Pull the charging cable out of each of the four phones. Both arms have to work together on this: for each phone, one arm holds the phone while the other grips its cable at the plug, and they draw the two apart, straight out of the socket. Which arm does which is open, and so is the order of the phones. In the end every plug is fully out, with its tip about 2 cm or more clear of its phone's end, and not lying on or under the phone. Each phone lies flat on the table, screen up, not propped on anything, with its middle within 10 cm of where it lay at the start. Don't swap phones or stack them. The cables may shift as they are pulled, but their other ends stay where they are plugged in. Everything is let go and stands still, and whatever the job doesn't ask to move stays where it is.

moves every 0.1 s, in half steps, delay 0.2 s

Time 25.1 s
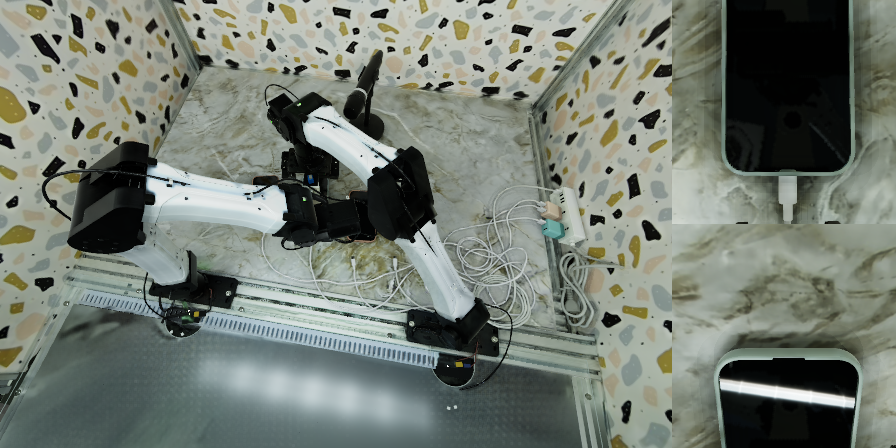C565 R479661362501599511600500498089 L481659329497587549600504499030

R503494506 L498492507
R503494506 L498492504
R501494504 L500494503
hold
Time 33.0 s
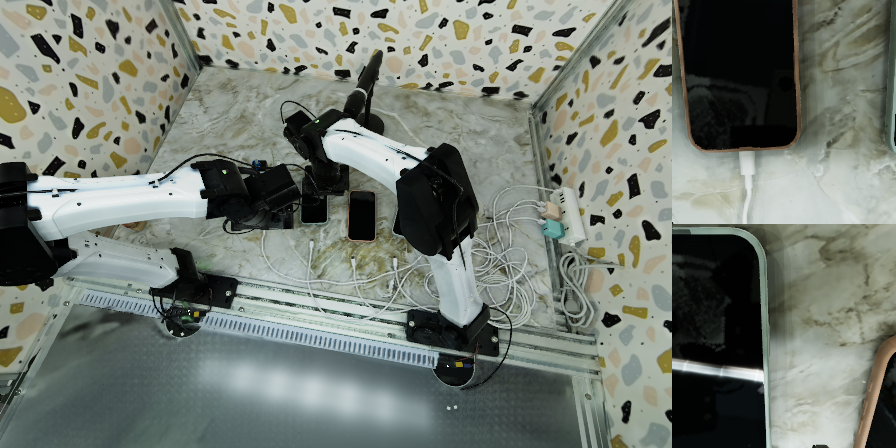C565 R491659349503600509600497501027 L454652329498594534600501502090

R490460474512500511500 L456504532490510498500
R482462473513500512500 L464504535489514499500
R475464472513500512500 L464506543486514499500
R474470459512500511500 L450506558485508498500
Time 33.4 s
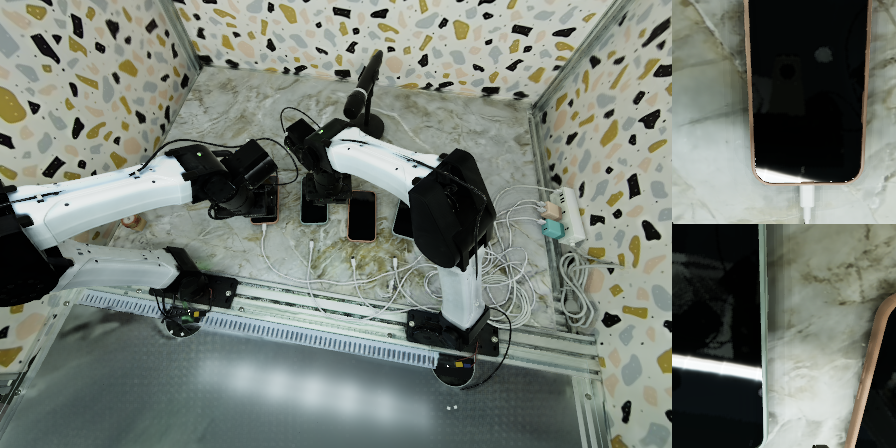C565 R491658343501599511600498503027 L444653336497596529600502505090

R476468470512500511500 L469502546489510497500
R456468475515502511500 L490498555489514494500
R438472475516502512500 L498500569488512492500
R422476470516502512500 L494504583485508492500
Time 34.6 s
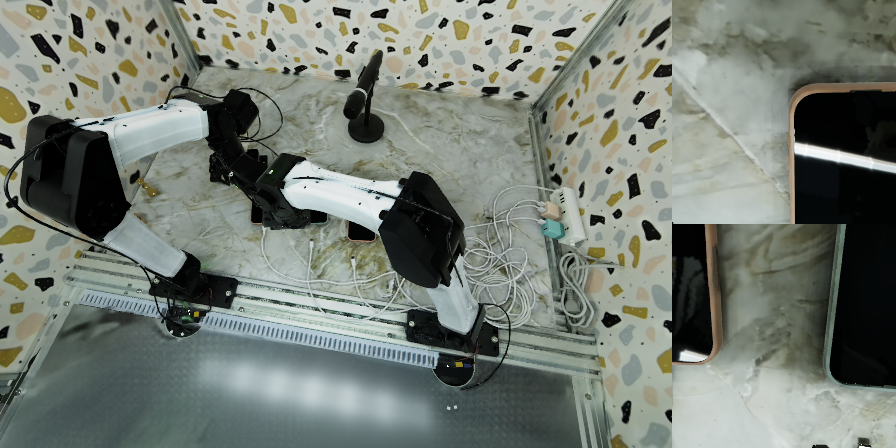C565 R465659329492598519600506508027 L437657358498600506600502505090

R460490501506504500500 L527506521495500494500
R470490503506504500500 L526506517496500496500
R474488504506504500500 L525506516496498496500
R474488504506504500500 L525506516
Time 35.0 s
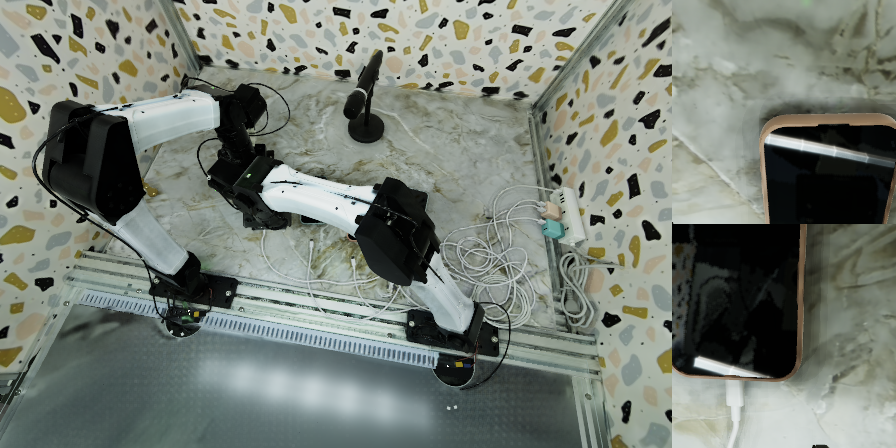C565 R455660330490597520599508508027 L440659362498600503600502505090

R474488501506502500500 L525506516
R477488502506502500500 L522504513496498496500
R480488502506502500500 L520504514
R480488502507502499500 L520504514
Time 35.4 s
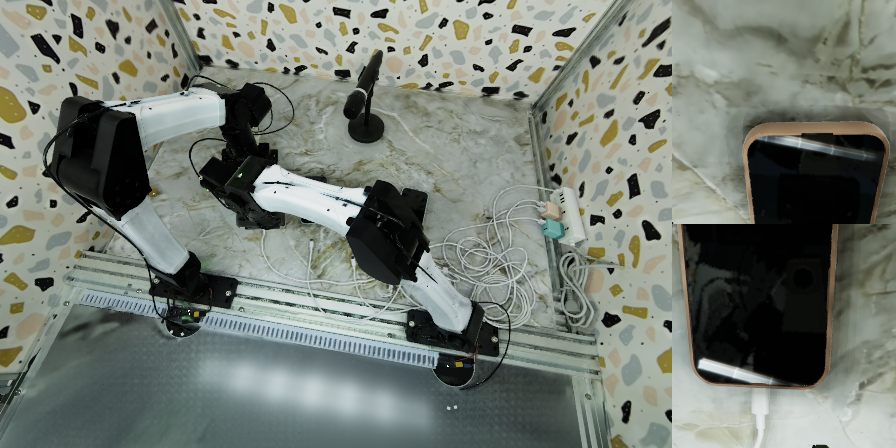C565 R451660330490597520599509507027 L443659364498600502600502506090

R480490502507502499500 L520506514
R486490502506502500500 L518506511
R491488502506502500500 L514504509
R497486503506504500500 L512504508
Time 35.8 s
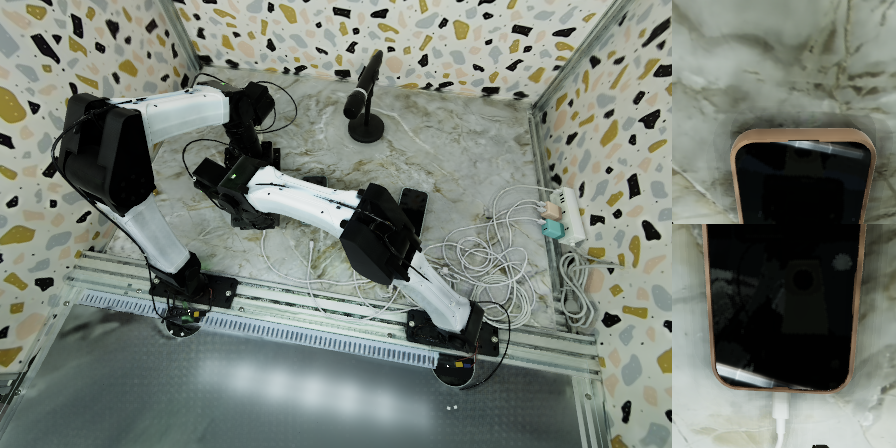C565 R448660330490597521599509508027 L444659364499600501600501506090

R496486504506504500500 L512502508
R496486504506502500500 L512502508
R494486503506502500500 L509502508
R496488501 L507502505
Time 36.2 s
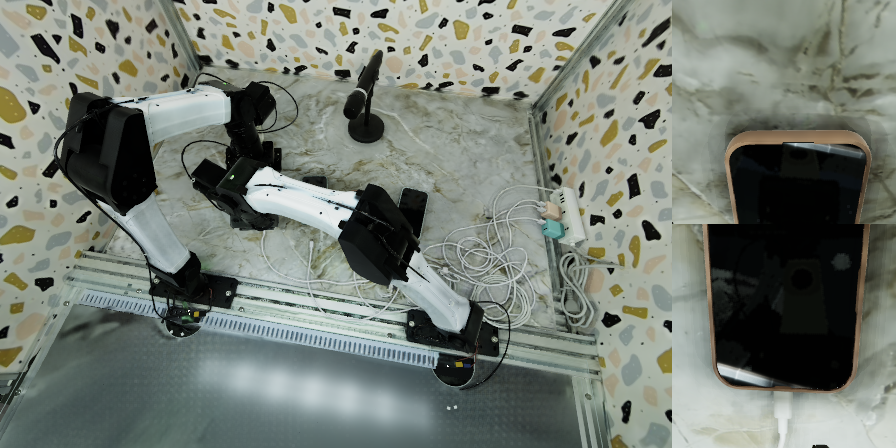C565 R448660330490597521599508507027 L445660365499600501600501506090

R497492500 L504502504
L503500503
hold
hold
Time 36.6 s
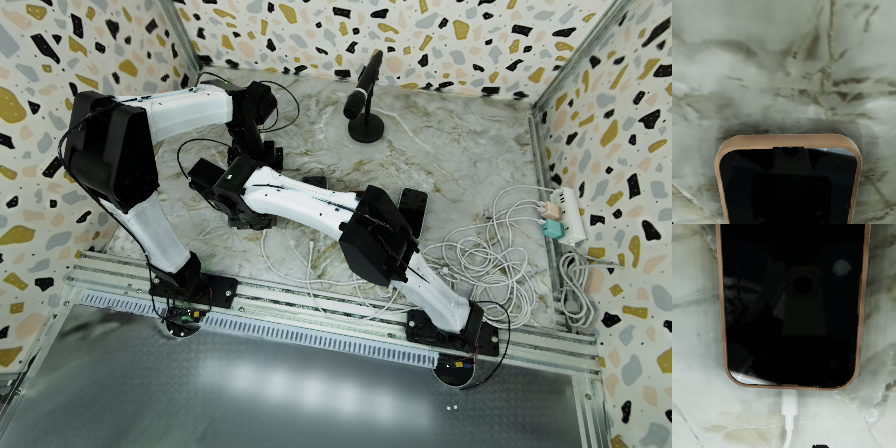C565 R447659330490597523599508507027 L445660365500600500600500506090

hold
hold
hold
hold
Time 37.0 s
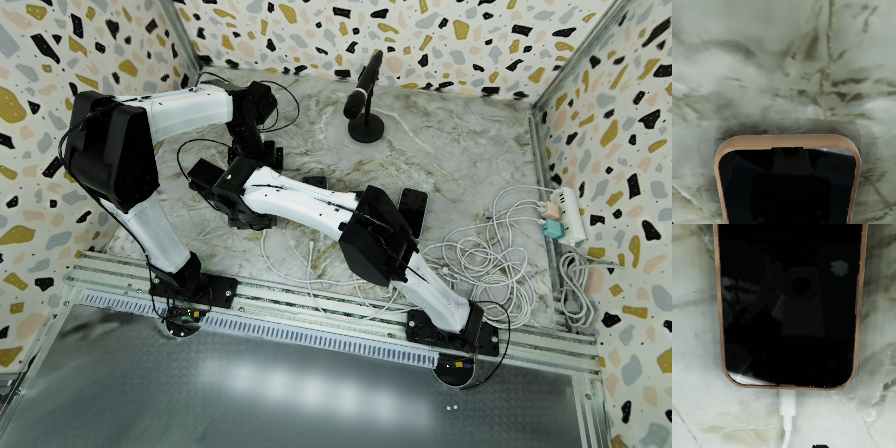C565 R448659330491597523599508507027 L446660365500600500600500506090

R501512501 L499512499
R504524502 L499522496
R506538500 L497536494
R508544500 L495546488497502503500
R503536503 L494548487
R497518505503498506500 L495534488
R496512504503498506500 L496528493
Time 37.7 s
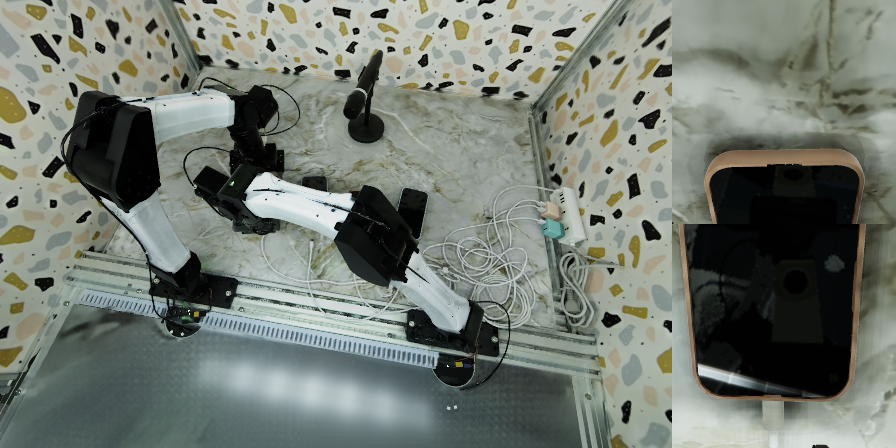C565 R449665329493597522600505507027 L446664365500600501600500506090

R496512504503498506500 L496524493
R497512503 L495528491
R499512501 L492532488
R496510504 L493528493
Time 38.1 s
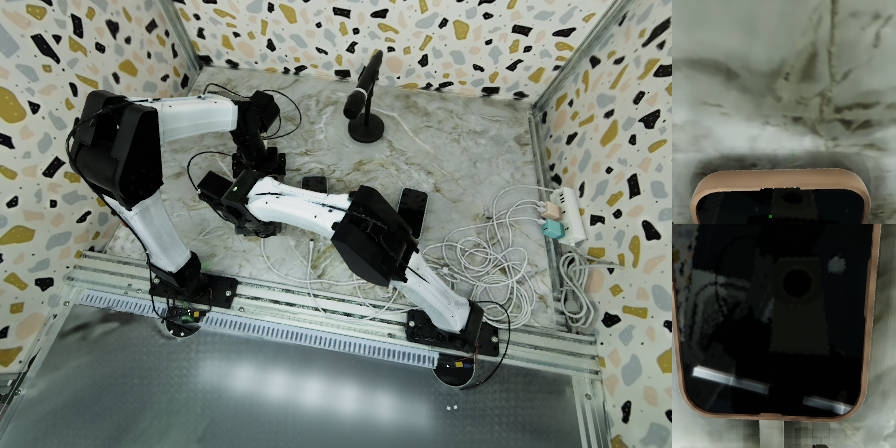C565 R449669330492597523600507507027 L446667366501600501600499506090

R493508507 L496524496
R494506505 L496518496
R496506504 L495514494
R496504504 L495510494
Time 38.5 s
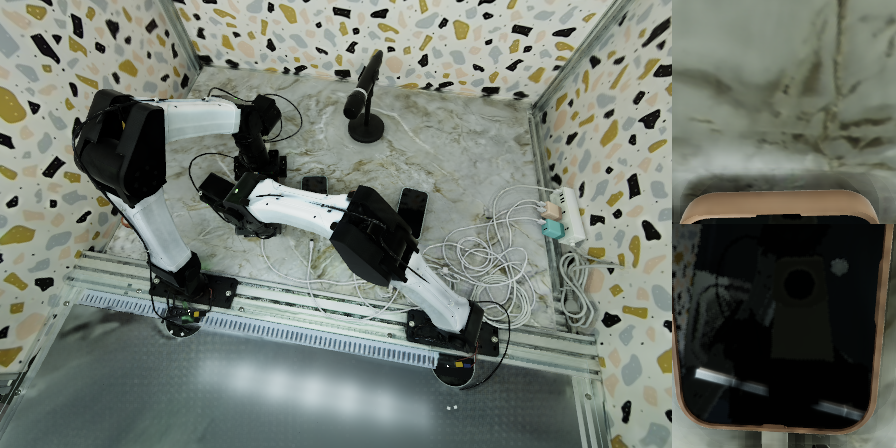C565 R448670330491597523600507507027 L446670366500600501600499506090

R496502504 L495508494
R496500504 L493508493
R496500504 L493508493
R497502503 L493508493
R497502500 L493508493
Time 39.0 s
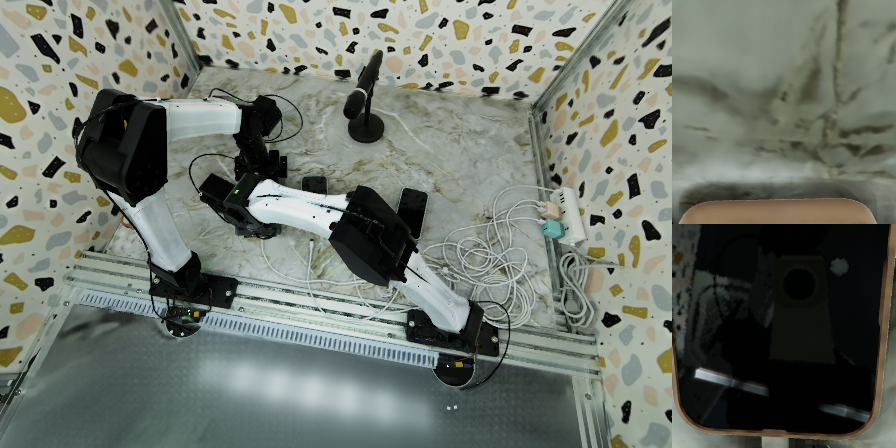C565 R448670330491597523599508507027 L447670366501600501600499506090

L495506494
L496504496
L497502497
R503504497 L497502497
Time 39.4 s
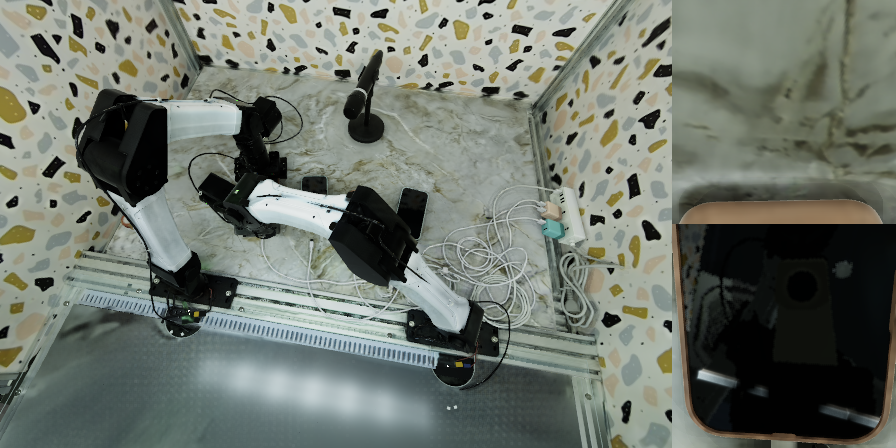C565 R447670330490597524599509508027 L446670365500600500600500506090

R503504497 L497502497
R503504497 L496502498
R503502497 L497502497
R503502497
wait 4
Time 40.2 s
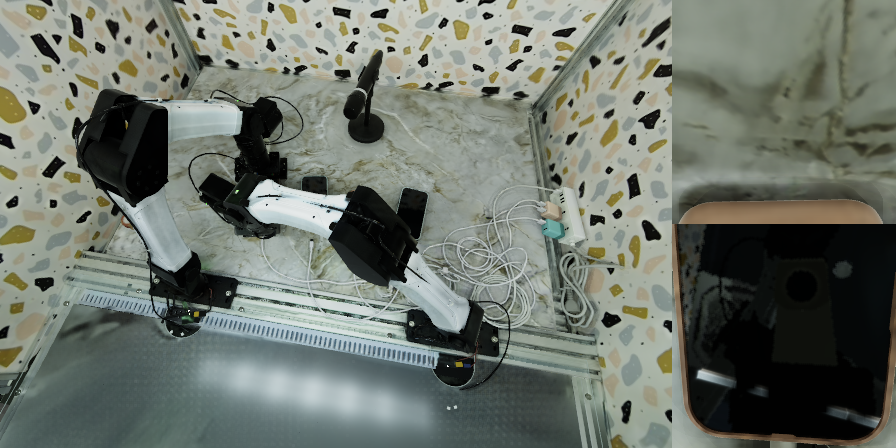C565 R447670330490597524599508508027 L446670365500600500600500505090

R500500500499500499473 L499502499499500499475
R500500500500500500473 L499502499499500499475
R499500501500500500491 L500502497499500499486
R499500501500500500492 L501502499499500499490
R499500501500500500492 L501502499499500499490
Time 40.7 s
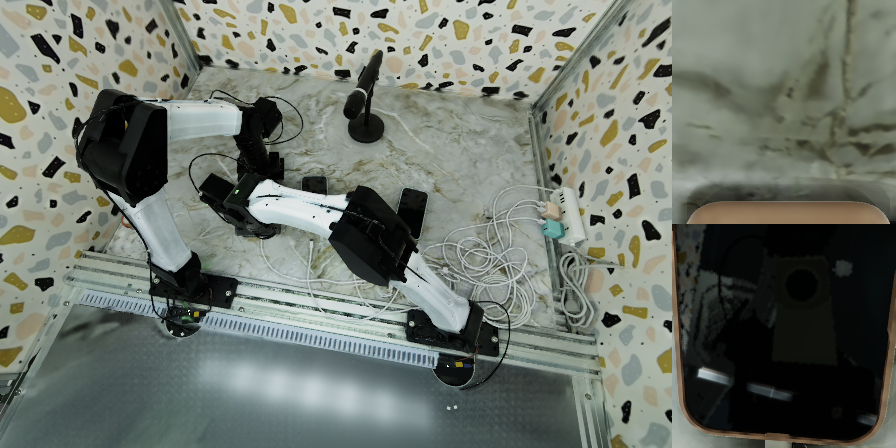C565 R448670330490597523599508508009 L446670365499600501600501505075

R499500501500500500492 L500502497499500499490
R499504472490496498492 L497516497496500501490
R500508441483492496492 L493532498496500504490
R500508443483492496492 L492532497
R509514423475490493492 L493534504498498504490
R513518394467488490492 L492536512503498503490
R517522375461486486492 L495534521505498503490
R521524358454484485492 L494532529508498503490
R521524358456484483492 L496532528508498503490
R523524348453482483492 L495530534511498503490
R524526350453482483492 L495530534511498503490
R524526350453482483492 L495530534511498503490
R523524351453482483492 L495530534511498503490
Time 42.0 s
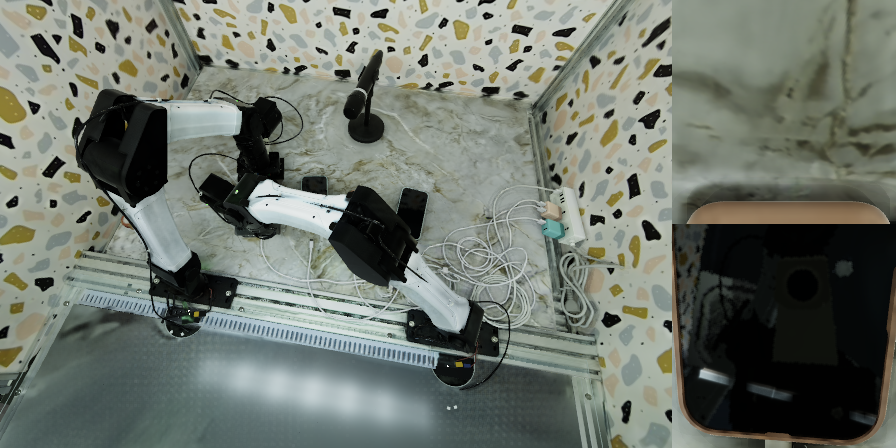C565 R448670330490597523599508507009 L446670365499600501600501505075

R524526358454482482492 L495530534511498503490
R527522401464490484492 L496530538514498504490
R535522425468496485492 L496530541515498502490
R535522431470496484492 L496528544515498502490
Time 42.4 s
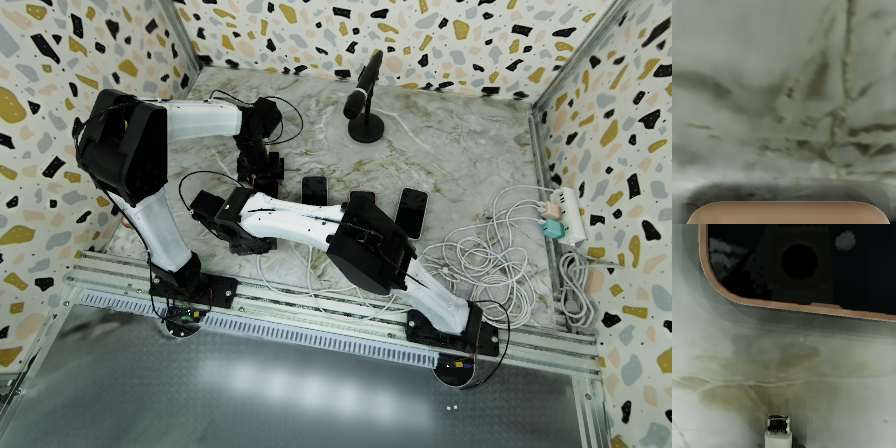C565 R446671317491599512599507514009 L446670365499600501600501505075

R533508447482500486492 L496524525508498503490
R530494465493504490492 L497522505500500503490
R528488475505508493492 L499510501499500501490
R523484487514510495492 L502500496497500500490
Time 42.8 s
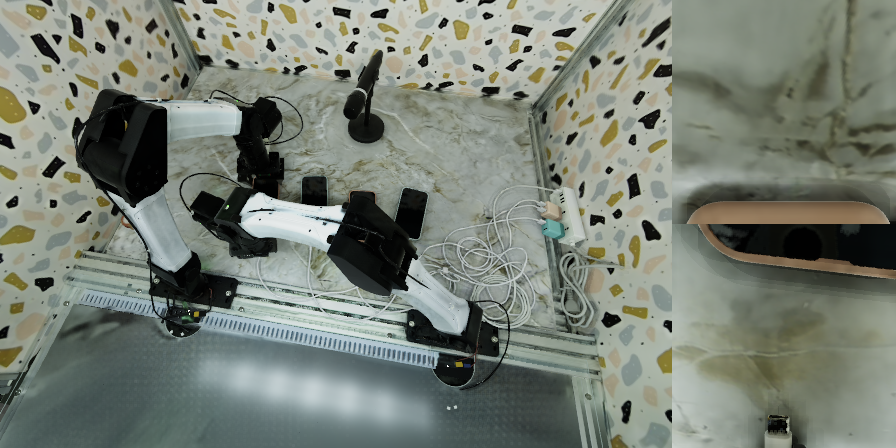C565 R447670314491599507599508514009 L446670365499600501600501505075

R517486495514510498518 L502500496497500500516
R508484503513508499518 L502502496497500500516
R507484507510506502514 L501502499499500499512
R508482512508506500500
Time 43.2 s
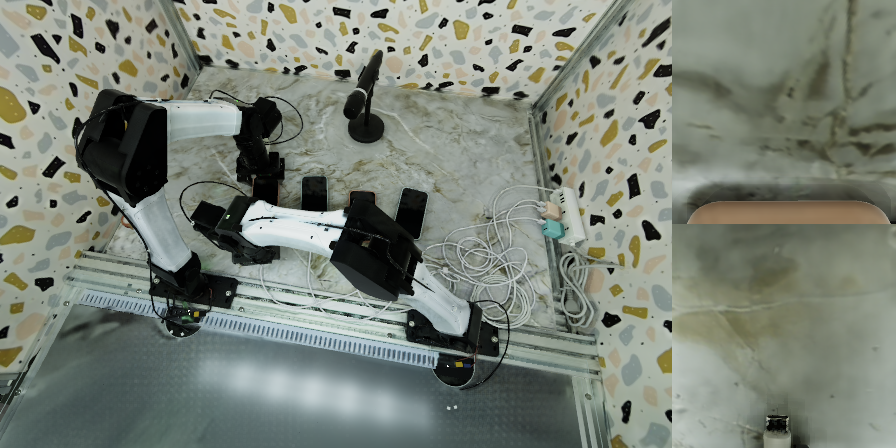C565 R449671310493599509599506513018 L446670365499600501600501505084

R508482512508504500500
R506482513508504500500
R506458513508504500500 L503476500
R504432510507502502500 L503450500
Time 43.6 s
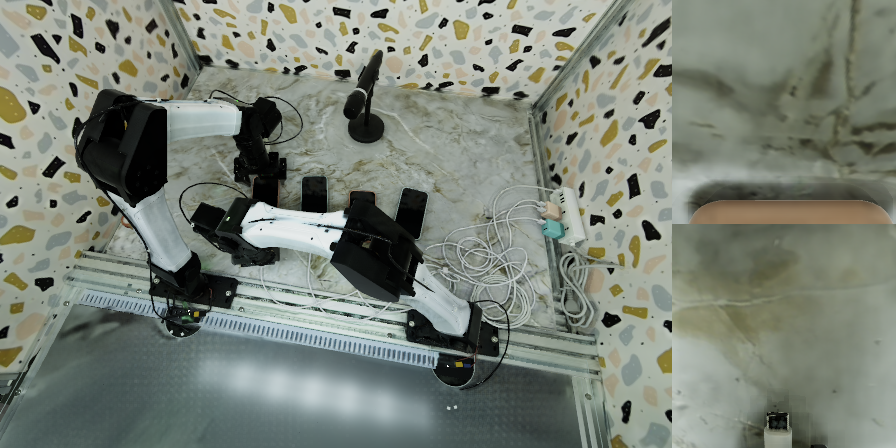C565 R449671310493599510599506512025 L446670365499600500600501505089

R497402508505502503500 L501420501
R485374511505502509500 L505394506
R496362504507500510500 L504372507506500497500
R519366494504500507500 L500362500507500496500
